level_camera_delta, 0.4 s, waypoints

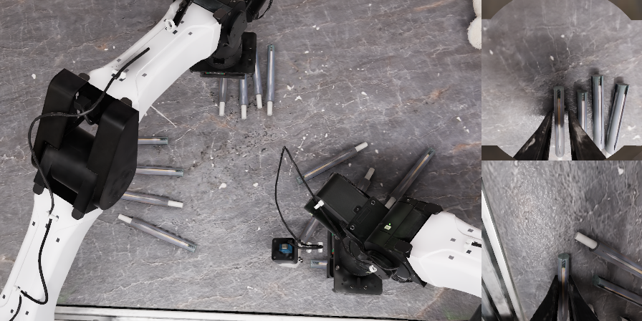R 148 824 126, -14 99 0, 5 0 100, 13. L -25 823 458, 1 97 22, 100 0 -5, 25. Camera 838, 0 94 33, 100 0 0

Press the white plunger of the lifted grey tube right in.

R500484501500501500487 L501412503505499498499
